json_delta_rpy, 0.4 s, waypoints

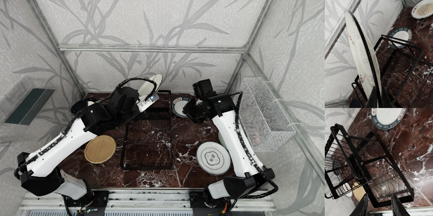R 306 -180 311, 46 28 -84, -49 -71 -51, 34. L 306 18 388, 79 -36 -50, -61 -53 -59, 6. Camera -128 -59 883, 64 0 -77, 1 -100 1

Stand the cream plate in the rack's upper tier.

{"right": {"position": {"x": 12.9, "y": -92.2, "z": -132.5}, "rotation": {"roll": -28.7, "pitch": 23.2, "yaw": -1.7}, "grip": 0.32}, "left": {"position": {"x": 29.9, "y": -5.8, "z": 31.3}, "rotation": {"roll": -30.4, "pitch": 17.2, "yaw": 8.7}, "grip": 0.00}}
